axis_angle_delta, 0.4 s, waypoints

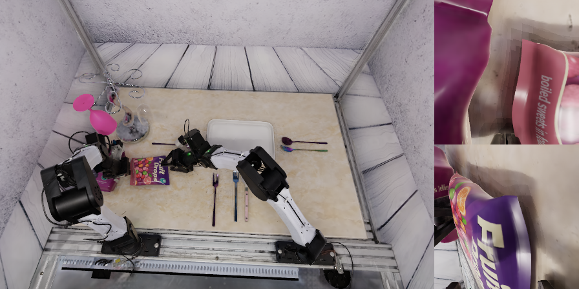R 305 217 35, -12 87 -48, 5 -48 -88, 53. L 274 384 22, 20 -20 -96, 15 -96 23, 0. Camera -114 -2 927, 51 2 -86, 5 -100 0

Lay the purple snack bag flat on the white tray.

right position: -0.5 0.9 -1.5; rotation: 0.49 -0.19 0.85 1.2; gripper: 5.3
left position: -0.1 -0.8 0.0; rotation: -0.20 0.98 -0.08 0.3
